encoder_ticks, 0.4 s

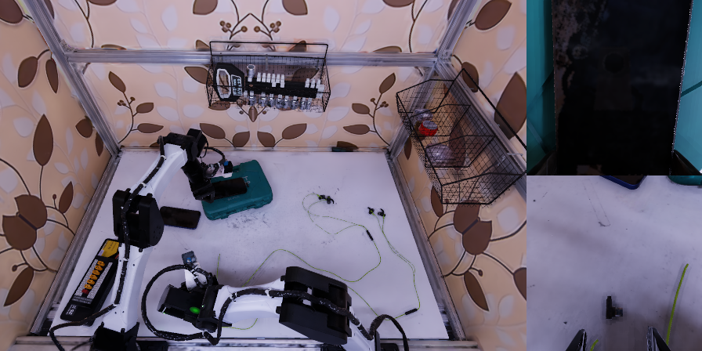R joints 80 119 76 -18 39 47, 185 139 48, 69 26 -68, 37 -93 1, 37. L joints -14 143 138 -80 12 55, 480 147 75, 4 -22 -97, -94 -35 4, 72. Camera -118 -47 890, 64 0 -77, 1 -100 0
2957,3403,2914,1848,2492,2582,37,1887,3674,3616,1138,2190,2671,72

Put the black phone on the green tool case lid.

2957,3403,2914,1848,2492,2582,37,1886,3686,3624,1146,2180,2670,31
